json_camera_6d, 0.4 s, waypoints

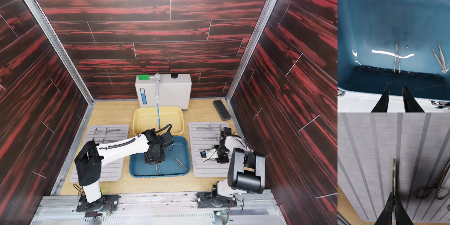R 299 287 889, 1 64 77, 0 -77 64, 4. L -73 273 802, -1 65 76, 98 -14 13, 23. Camera 894, 0 -63 -77
{"right": {"position": [0.299, 0.287, 0.889], "rotation": [-1.000, 0.007, 0.012, 0.002, -0.766, 0.643], "gripper": 0.004}, "left": {"position": [-0.073, 0.273, 0.802], "rotation": [-0.190, -0.747, 0.637, 0.982, -0.140, 0.128], "gripper": 0.023}}

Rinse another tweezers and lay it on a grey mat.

{"right": {"position": [0.299, 0.287, 0.889], "rotation": [-1.000, 0.007, 0.012, 0.002, -0.766, 0.643], "gripper": 0.024}, "left": {"position": [-0.072, 0.288, 0.836], "rotation": [-0.197, -0.747, 0.635, 0.980, -0.148, 0.130], "gripper": 0.035}}
